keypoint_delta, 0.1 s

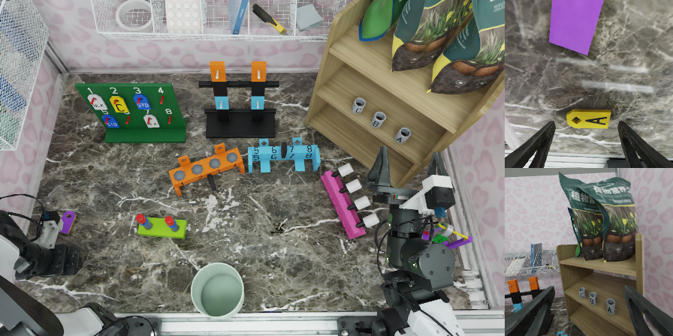R 287 570 276, 9 -34 94, 99 11 -6, 94. L -459 875 125, -1 100 0, 100 1 9, 81. Camera 896, 0 91 40, 100 -1 0

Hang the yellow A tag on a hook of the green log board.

R500500500 L499509500502500500502501500
